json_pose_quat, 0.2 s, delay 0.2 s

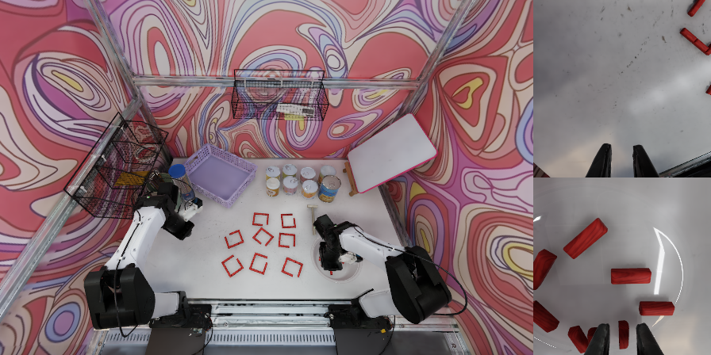R 172 -219 19, -8 0 -100, -100 2 8, 19. L 251 312 132, 13 -7 -99, -52 -85 0, 19. Camera -101 17 896, 63 0 -78, 0 -100 1
{"right": {"position": [0.172, -0.219, 0.019], "rotation": [0.028, 0.701, -0.712, -0.029], "gripper": 0.019}, "left": {"position": [0.251, 0.312, 0.132], "rotation": [0.019, 0.960, -0.269, 0.071], "gripper": 0.019}}

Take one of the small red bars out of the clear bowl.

{"right": {"position": [0.172, -0.219, 0.018], "rotation": [0.029, 0.701, -0.712, -0.029], "gripper": 0.020}, "left": {"rotation": [0.020, 0.960, -0.269, 0.070]}}
